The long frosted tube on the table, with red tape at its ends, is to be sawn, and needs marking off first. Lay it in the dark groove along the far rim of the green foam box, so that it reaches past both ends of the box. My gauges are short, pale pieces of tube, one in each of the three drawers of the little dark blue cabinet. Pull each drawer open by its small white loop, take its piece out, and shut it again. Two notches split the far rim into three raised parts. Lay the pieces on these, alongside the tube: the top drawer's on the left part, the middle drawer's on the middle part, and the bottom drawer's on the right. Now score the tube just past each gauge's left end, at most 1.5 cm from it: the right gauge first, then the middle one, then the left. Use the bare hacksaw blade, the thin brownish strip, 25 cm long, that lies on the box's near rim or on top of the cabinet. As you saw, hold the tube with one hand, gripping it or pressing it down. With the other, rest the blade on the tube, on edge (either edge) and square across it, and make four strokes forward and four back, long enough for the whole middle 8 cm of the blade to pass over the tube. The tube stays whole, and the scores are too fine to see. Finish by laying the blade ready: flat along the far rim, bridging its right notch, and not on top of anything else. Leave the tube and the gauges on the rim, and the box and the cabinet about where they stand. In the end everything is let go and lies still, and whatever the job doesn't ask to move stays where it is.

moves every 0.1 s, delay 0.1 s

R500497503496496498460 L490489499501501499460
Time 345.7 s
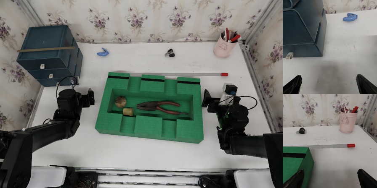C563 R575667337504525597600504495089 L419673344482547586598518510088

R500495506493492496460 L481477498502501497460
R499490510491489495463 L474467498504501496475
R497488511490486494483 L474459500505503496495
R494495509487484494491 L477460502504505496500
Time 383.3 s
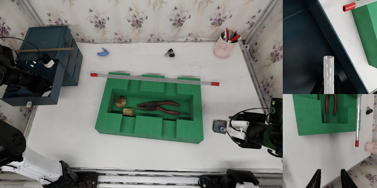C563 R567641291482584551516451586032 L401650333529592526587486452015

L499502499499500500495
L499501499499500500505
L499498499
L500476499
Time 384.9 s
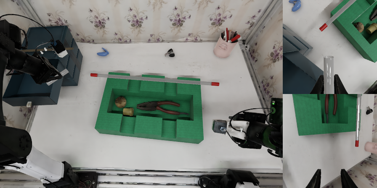C563 R567641291482584551516451586032 L419632335529592526560504420015

L538513508498523501500
L536520510499521501500
L535522512501519501500
L535520512505518501500
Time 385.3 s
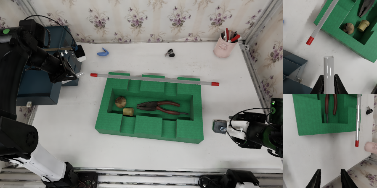C563 R567641291482584551516451586032 L432638337532593517540503408015

L535521515506518500500
L535523518507518500500
L534524520507518500500
L535525519507518500500
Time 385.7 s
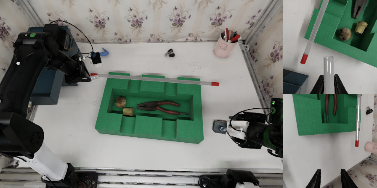C563 R567641291482584551516451586032 L443646340534593514521507403015

L536524519507518500500
L536524519507518500500
L533523518506516499500
L528521516505513499500
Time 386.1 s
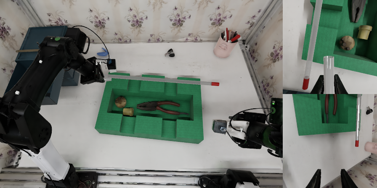C563 R567641291482584551516451586032 L454654344535593513502513401015

L523517513504510499500
L516510509503506499500
L513509507502504499500
L511509506501503499500
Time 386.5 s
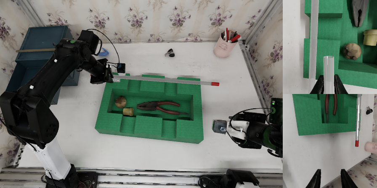C563 R567641291482584551516451586032 L460658347536592513494516401015

L511511505500503498500
L511511504
L511509503500502498500
L511508503
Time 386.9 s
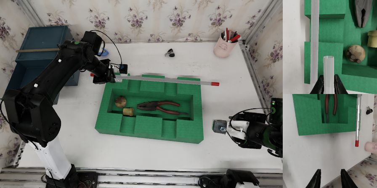C563 R567641291482584551516451586032 L462661348536592513492517402015

L510508503500502498500
L510508503
L508507503
L506504502
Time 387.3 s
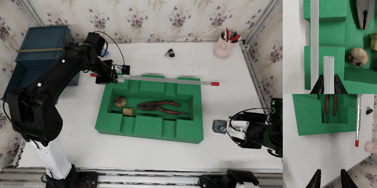C563 R567641291482584551516451586032 L464663349537592513490518402015

L504503501
L503502500
L504501500
L504502500
L503502500
L503501500
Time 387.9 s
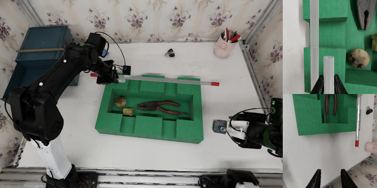C563 R567641291482584551516451586032 L464664349537592513490518402015

L503499500
L503497500
L502497500
L502497500
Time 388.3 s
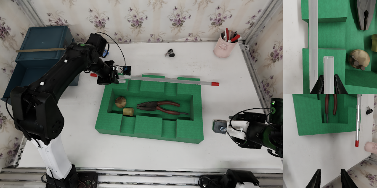C563 R567641291482584551516451586032 L465664349537592512490517402015

L501498501
L500498501
L500498501
L500498501
L500498501
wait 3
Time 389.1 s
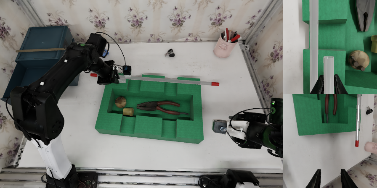C563 R567641291482584551516451586032 L465664349538592512490517402015

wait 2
L501504500
L502507501
L503511501
L503515500
L502516499
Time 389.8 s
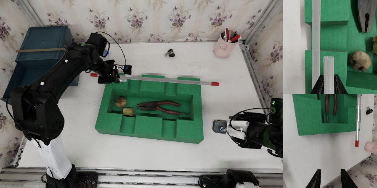C563 R567641291482584551516451586032 L466664350539591513490519402015

L500515498
L499514498
L499514497
L499513496
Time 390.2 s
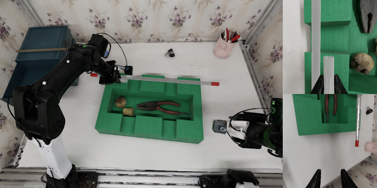C563 R567641291482584551516451586032 L467666350539591514490519402015

L499512497
L499510497
L499510497
L499510496498501501514
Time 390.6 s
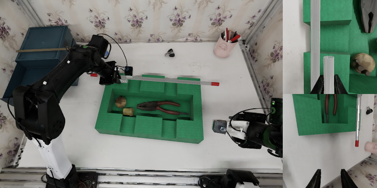C563 R567641291482584551516451586032 L467666350539591514490519402015

L499510496498501501511
L499509496498501501507
L499506498
L499502499
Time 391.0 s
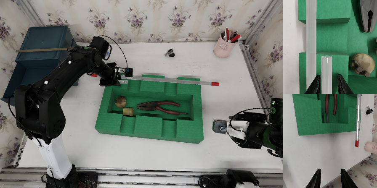C563 R567641291482584551516451586032 L467668350538592512490517402026

hold
L499497501
L499493502
L499481502
L500468502
L487458489502493497500
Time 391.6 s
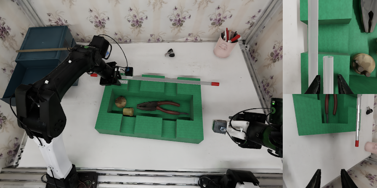C563 R567641291482584551516451586032 L467667351538592512490517402026

L473455475503486493500
L466460464503480490500
L464455469507476488500
L470458477509476486525
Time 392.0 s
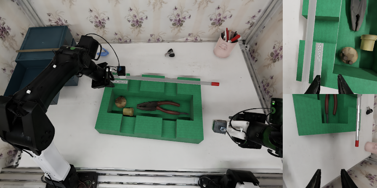C563 R567641291482584551516451586032 L459658342540590516503516401026

L474465479509476486525
L474468480508476486514
L473468480509475486500
L473466480510475486500
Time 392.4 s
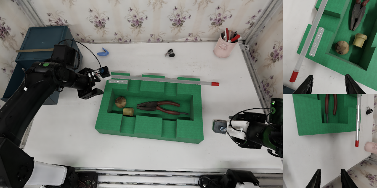C563 R567641291482584551516451586032 L448650332545583533532519407050

L473466479510476486500
L473467479509476486500
L472468479509476486500
L472470477508476486500
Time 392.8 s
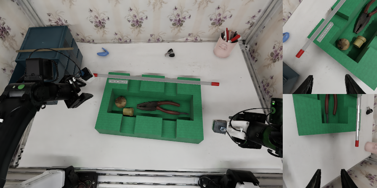C563 R567641291482584551516451586032 L440644325544576548555520419050

L472470476508477486500
L473470475508477486500
L473472473507477486500
L473477471506478486500
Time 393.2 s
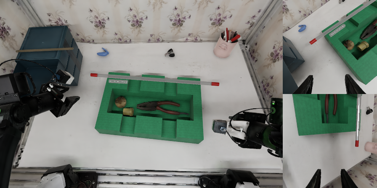C563 R567641291482584551516451586032 L430636318538566564576517437050

L472481471506478486500
L470488473506479487500
L469493475507480489500
L468499480508483491500
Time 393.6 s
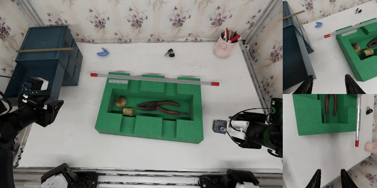C563 R567641291482584551516451586032 L418631310527558577592509461050

L467504484509485493500
L467507488510487495500
L466506492511488499500
L464505496512488502500
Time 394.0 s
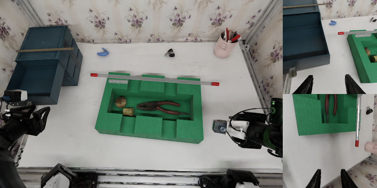C563 R567641291482584551516451586032 L404636304513551585599498485050

L462504499513488504500
L460504501513488504500
L466503515511491505500
L472502528510493506500
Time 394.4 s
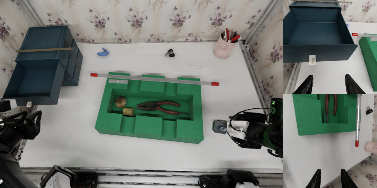C563 R567641291482584551516451586032 L394642304504546589600496498050

L477500535509495507500
L478494540507494508500
L477487543506493508500
L479483546506493509500
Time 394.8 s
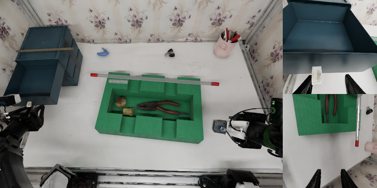C563 R567641291482584551516451586032 L392649316505544590600493497050

L479480547507492508500
L478474548508492509500
L477469549509492509500
L478468550509493509500
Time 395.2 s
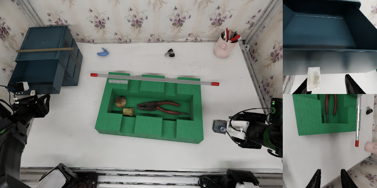C563 R567641291482584551516451586032 L391652330505546589600493498050

L478469551509493509500
L479469549509494509500
L481470536509494509500
L482470531509494508500
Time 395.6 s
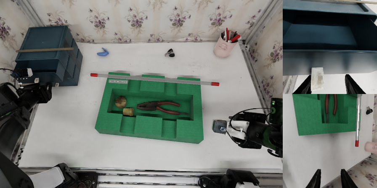C563 R567641291482584551516451586032 L390652343503546589600495499050

L484471528509494507500
L486472530508495507500
L487473527508496506500
L487473521508496506500
